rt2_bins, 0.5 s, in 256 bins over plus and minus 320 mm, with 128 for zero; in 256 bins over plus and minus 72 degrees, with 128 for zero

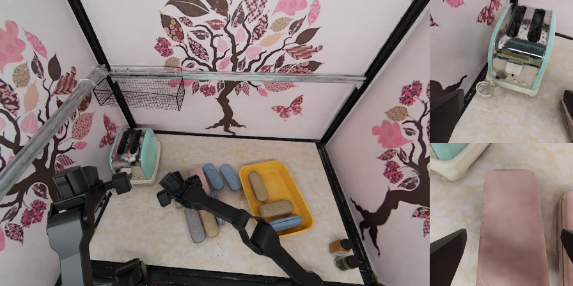R 346 214 96, 58 37 -73, 54 -84 1, 83. L 242 411 316, 73 31 -61, 40 -92 0, 86. Camera -43 18 885, 64 4 -77, 6 -100 0

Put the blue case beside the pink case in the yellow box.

0 128 128 133 128 128 128 29 128 128 128 128 128 128 0
